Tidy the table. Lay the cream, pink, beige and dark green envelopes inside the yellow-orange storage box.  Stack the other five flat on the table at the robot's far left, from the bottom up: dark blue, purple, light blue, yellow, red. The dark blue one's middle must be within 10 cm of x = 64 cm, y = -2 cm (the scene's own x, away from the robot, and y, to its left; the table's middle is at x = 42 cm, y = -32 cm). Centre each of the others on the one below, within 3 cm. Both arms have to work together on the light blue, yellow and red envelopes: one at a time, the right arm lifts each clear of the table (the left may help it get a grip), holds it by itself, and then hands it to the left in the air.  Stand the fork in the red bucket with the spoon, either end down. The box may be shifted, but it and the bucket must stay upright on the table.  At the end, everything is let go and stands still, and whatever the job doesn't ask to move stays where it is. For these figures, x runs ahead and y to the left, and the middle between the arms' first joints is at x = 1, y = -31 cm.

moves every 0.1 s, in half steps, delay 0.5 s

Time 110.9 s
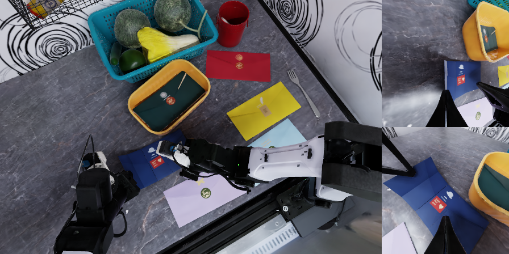C573 R483675280422560519525501597000 L458671267510580558580458543003

hold
hold
hold
hold
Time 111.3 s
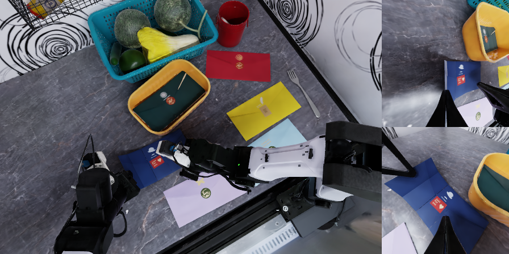C573 R482675281422559519525501597000 L458671267510580559580458543003

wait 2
R515500490494504497500 L486492487503498496498
R529502478487506493500 L470484473503496494498
R558508456473512487500 L441464445509492486498
R582518436461516478500 L421452424512490480498
R606530422450520470500 L409444405514490475498
R617536418445524464500 L412444397513494473498
R619544421445524461500 L427450417511502469498
R616548428447524460500 L442456438509508466498
R597548444456520464500 L451450489514512466498
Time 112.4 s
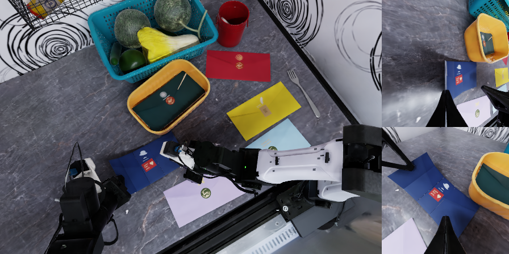C573 R486672277422560518527507596000 L451667262509577563576454546003

R580544458464516467500 L448438530520512469498
R554538474477512474500 L446438578522510473498
R537530485484508479500 L440440609523506474498
R527526488492504484500 L434440637522500477498
